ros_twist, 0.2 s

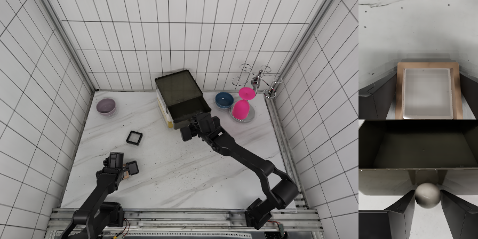R 398 -48 176, 75 32 -58, 38 -92 -1, 27. L 222 323 20, 49 17 -86, 31 -95 -2, 70. Camera -102 30 992, 54 0 -84, 0 -100 0

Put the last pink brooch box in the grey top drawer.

right_twist: {linear: {x: -0.130, y: -0.050, z: 0.001}, angular: {x: 0.01, y: -0.02, z: -0.02}}
right_gripper: {position: 0.023}
left_twist: {linear: {x: 0.001, y: 0.001, z: 0.005}, angular: {x: 0.00, y: 0.00, z: 0.00}}
left_gripper: {position: 0.062}
